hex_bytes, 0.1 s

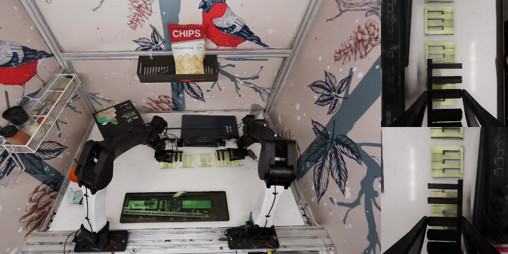R 205 803 502, -40 92 2, -1 -3 100, 57. L -104 799 488, 43 90 2, 3 0 -100, 57. Camera 874, 0 76 65, 100 0 0

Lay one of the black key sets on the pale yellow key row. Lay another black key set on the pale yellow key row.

7AF83E84180D7FA7EF7AB7F97C78598078048067AA
